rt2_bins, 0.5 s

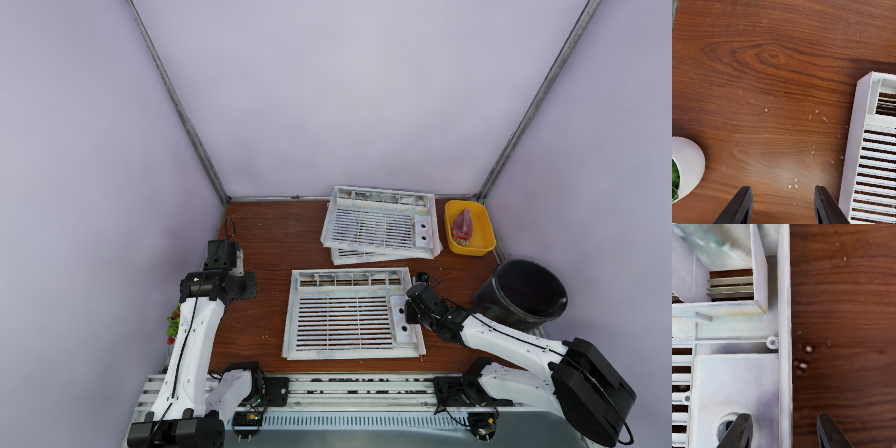R 229 -178 44, 55 8 -83, 2 -100 -9, 42. L 227 327 192, 41 7 -91, 16 -99 0, 41. Camera -112 53 891, 63 2 -78, 0 -100 -2

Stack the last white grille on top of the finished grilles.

0 128 128 128 128 128 128 142 128 128 128 128 128 128 141
